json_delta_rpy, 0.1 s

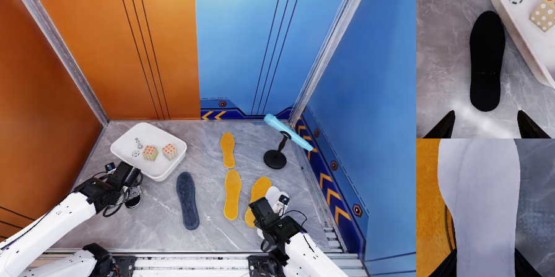R 151 -307 30, 41 -28 -87, -57 -82 -1, 56. L 236 265 118, 44 26 -86, 51 -86 0, 76. Camera -61 -64 788, 65 0 -76, 0 -100 -1

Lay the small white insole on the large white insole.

{"right": {"position": {"x": 0.2, "y": 0.2, "z": 0.5}, "grip": 0.17}}
